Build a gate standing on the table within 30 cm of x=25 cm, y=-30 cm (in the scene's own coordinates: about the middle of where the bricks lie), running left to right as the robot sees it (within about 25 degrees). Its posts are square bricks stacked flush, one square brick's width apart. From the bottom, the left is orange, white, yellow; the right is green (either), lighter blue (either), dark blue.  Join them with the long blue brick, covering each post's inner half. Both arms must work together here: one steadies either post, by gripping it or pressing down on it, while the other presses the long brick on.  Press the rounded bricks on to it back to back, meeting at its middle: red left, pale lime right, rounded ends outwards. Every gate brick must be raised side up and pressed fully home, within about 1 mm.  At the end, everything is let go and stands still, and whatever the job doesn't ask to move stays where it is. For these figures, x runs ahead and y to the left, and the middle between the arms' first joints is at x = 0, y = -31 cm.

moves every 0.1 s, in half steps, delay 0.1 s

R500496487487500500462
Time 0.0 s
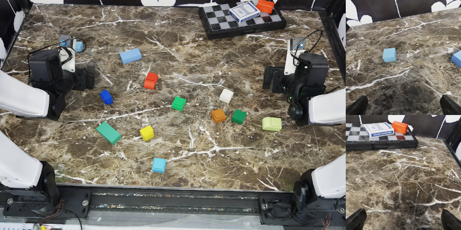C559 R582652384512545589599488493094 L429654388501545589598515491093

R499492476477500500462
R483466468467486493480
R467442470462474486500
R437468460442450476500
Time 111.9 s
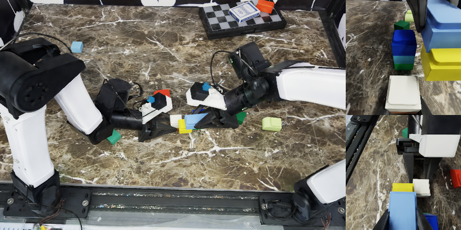C559 R514650337424565492490501599031 L501667344592539509510500401031

hold
hold
hold
R493500510
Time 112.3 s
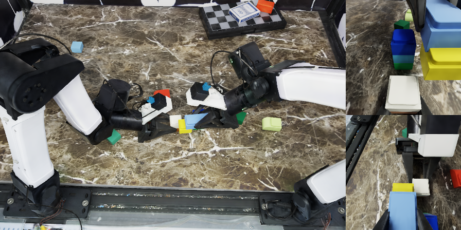C559 R514650337424565492490501599031 L501667344591540510510501401031

R486500518
R477500533
R468500547
R468500550
R469500541
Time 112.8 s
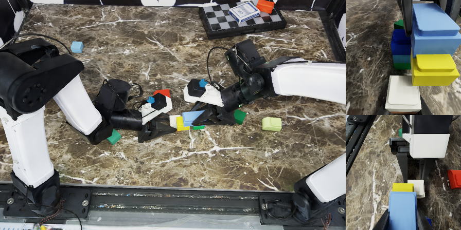C559 R513651340425565491490502599031 L501667344591540510510500401031

R477504530
R483504523
R486504518
R488504517
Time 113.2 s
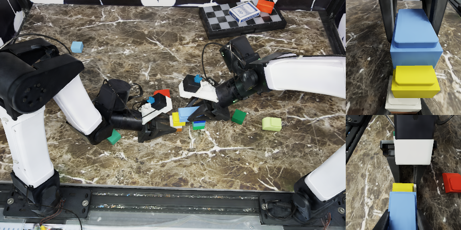C559 R510651343424565491490502599031 L501667344591540510510500401031

R489504516
R489504516
R490502513
R490502513
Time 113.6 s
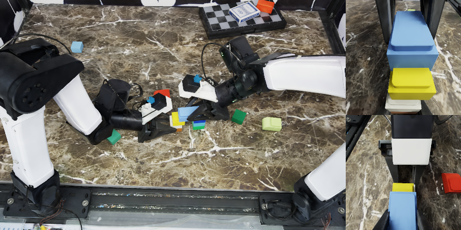C559 R510652343424565492490501599031 L501667344591540510510500401031

R491502512
R491502512
R493500510
R494498509
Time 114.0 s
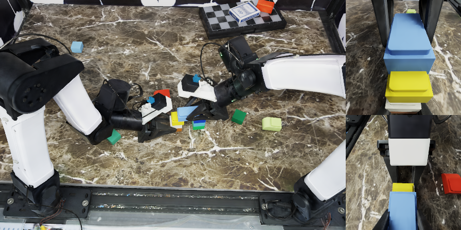C559 R510652344424565491490501599031 L501667344591540510510500401031

R498500507
hold
R501504502
hold
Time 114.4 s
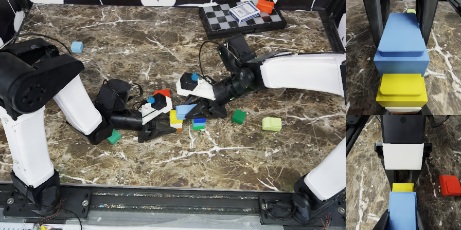C559 R509652345424564492490501599031 L501667344591540510510500401031

hold
hold
R500500500
R499500498
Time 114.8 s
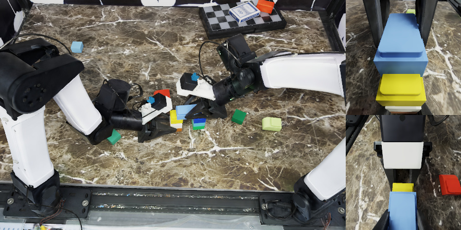C559 R509652345424565492490501600031 L501667344591540510510500401031

hold
R498500497
hold
hold
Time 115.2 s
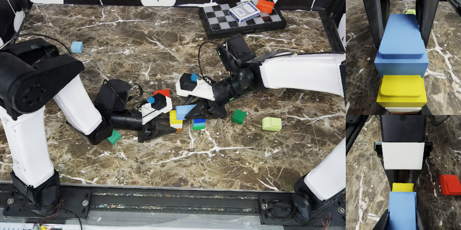C559 R509652345424565492490501600031 L501667344591540510510500401031

hold
hold
R511518492497502492490
R522538486492504483490
R528548481489506478490
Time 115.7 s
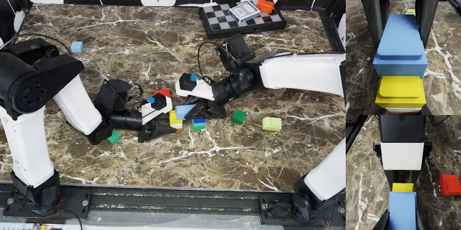C559 R509652345425565493491500600031 L501667344591540510510500401031

R535558473486506475490
R545572466481508469490
R555586460478508461490
R566600452475508454490
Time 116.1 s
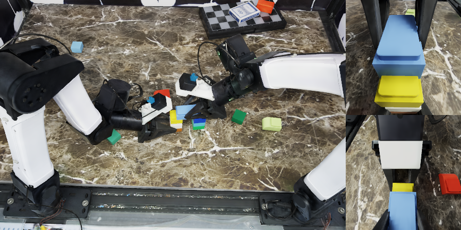C559 R509652345425566493491501600031 L501667344591540510510500401031

R579614445472510446490
R585620440469510443506
R590626436467510440500
R590626436467510440500
R590624436467510440500
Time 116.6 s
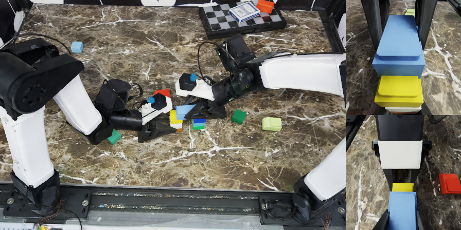C559 R509652345425566493491501600031 L501667344591540509510500401031

R590624436467510440500
R590624436467510440500
R590624436467510440500
R590624436467510440500
R590624436467510440500
R590624436467510440500
R549568465483504468490
R506510495499498498490
R503500498500498500490
R499490498502498503490
R504490499501496502490
R506490501
R504490499
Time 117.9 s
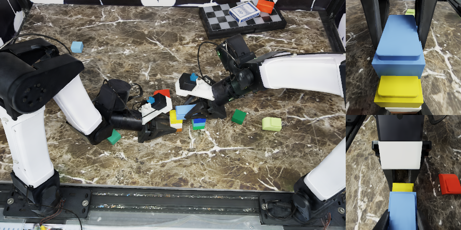C559 R509652345425566493491501600031 L501667344591540509510500401031

R501494494
R498496494
R498498494
R499500496
R499502496
R501502494
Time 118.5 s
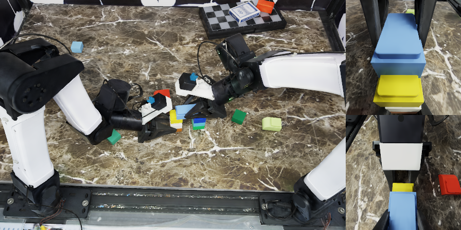C559 R509652345425566493490500600031 L501667344591540509510500401031

R501502494
R500504493
R501504492
R501504492
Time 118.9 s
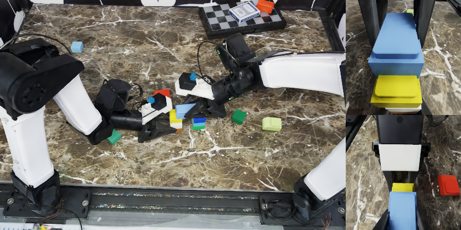C559 R508652346425565493490499600031 L501667344591540509510500401031

R501504492
R501504492
R502502493
R501500494
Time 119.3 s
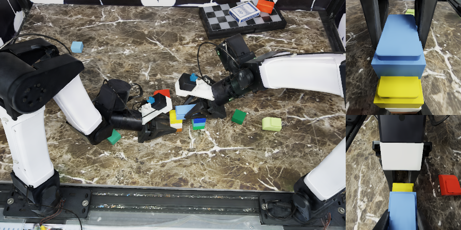C559 R509652345425566493490500600031 L501667344591540509510500401031

hold
hold
hold
hold
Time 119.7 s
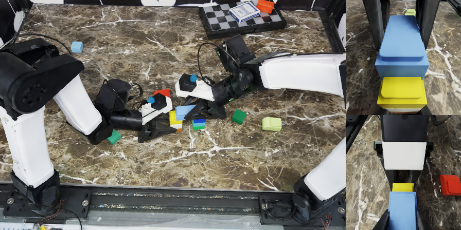C559 R509652345425565492490500599031 L501667344591540509510500401031

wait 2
R505508496498500497490
R511518494494502492490
R517530489492502486490
R525542486488504481490
R535556481485506474490
R545572473482508466490
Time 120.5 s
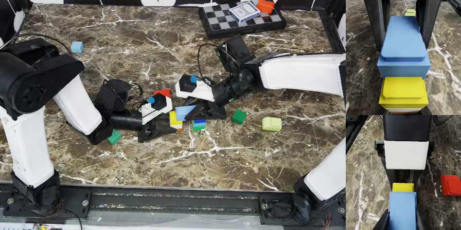C559 R509652345425565492489500599031 L501667344591540509510500401031

R556586468478510459490
R567598459474510452490
R578610451470512445506
R588618443467512440500
R588618443467512440500
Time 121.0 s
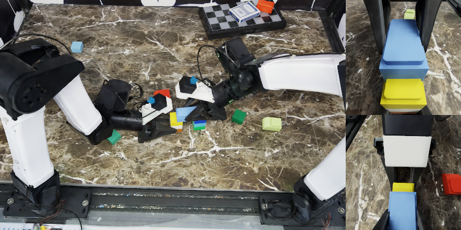C559 R509653344425566492489500599031 L501667344591540509510500400031

R588616443467512440500
R586616444467512440500
R587616446467512440500
R588616443467512440500
R588616443467512440500
R588616443467512440500
R586616444467512440500
R544562472483506471500
R502506496498500501500
R500504497
R500500500500500500500
R502502499499500498525
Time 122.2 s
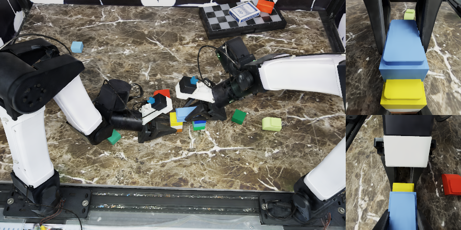C559 R509653344425566492489500599031 L501667344591540509510500400031

R502502499499500498525
R502502499499500498516
hold
hold
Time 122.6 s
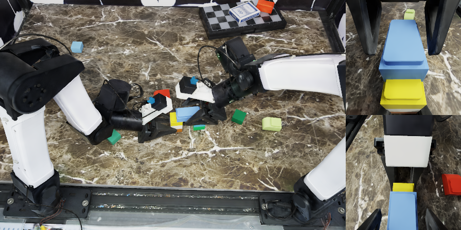C559 R509654344425566492489500599056 L501667344591540509510500400031

hold
L500500500500500500526
L500500500500500500526
R504486495498500497500 L500500500500500500523
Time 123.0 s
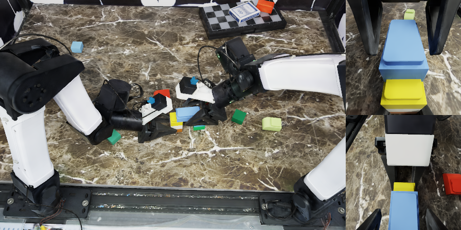C559 R509654344425566491489501599056 L501667344591540509510500400044

R507470490494500495500
R508444494494504495500 L476500485494504505500
R504420502498506497500 L452500474488506511500
R519430508482530489500 L423488465480506523500
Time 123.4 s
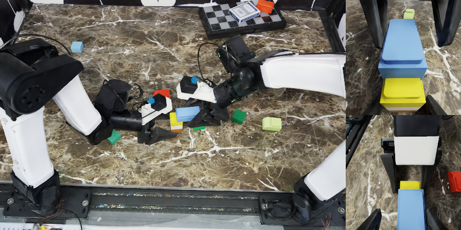C559 R510650342427567489489505599056 L500667343591541509510499400055

R539456508460556478500 L409480464473506531500
R569478505432590464500 L425476481473504551500
R589484505416614456500 L445480497474502568500
R601480511415632454500 L465476517475502579500
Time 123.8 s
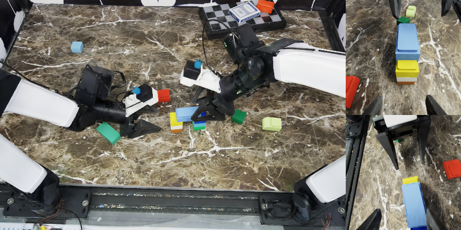C559 R515643341431572492514524596056 L490657345586551509511499401055

R603480510419640456500 L466478521478500587500
R606484507421644459500 L464486515478500590500
R607488509424648460500 L461496515476500591500
R608492510431650462500 L457506516475498592500
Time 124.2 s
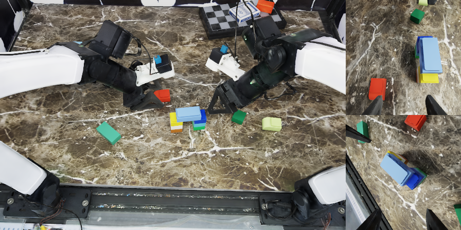C559 R529641342445583500572547551056 L492645355565575509511502401055

R607494511436652463500 L455504517478500593500
R608498510445654464500 L457504520481500590500
R610500512449654463500 L461502522484500588500
R610504512456656463500 L475522529487500575500
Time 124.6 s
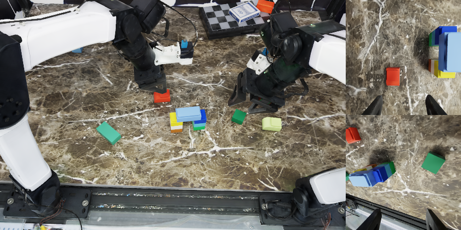C559 R543642343462592504589538475056 L494642364533594506511502401055

R611506511462658464500 L487538535491498564500
R611512511466658463500 L485562519491498547500
R613518512472656461500 L485574507491498534500
R604522511476642463500 L476566491491498524500
